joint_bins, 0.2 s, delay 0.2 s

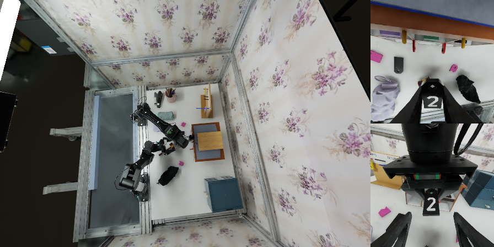R joints 69 103 36 59 67 -1, 274 -15 167, 100 3 -5, 4 -99 17, 73. L joints -44 119 113 -69 -2 -48, 334 -8 167, 21 -16 -96, 6 -98 18, 33. Camera 352 -168 1279, 3 27 -96, 99 -11 0

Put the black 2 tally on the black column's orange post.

125 130 130 129 125 127 208 128 128 128 128 128 128 62
